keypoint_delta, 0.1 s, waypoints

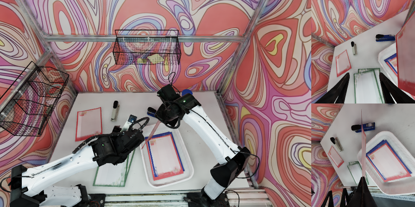R 32 623 412, -30 90 32, 81 42 -42, 1. L -138 636 357, -7 55 83, 91 38 -18, 66. Camera 883, 0 77 64, 100 0 0

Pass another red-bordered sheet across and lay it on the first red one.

R498504507509503502501499504 L552469443516507484538501510
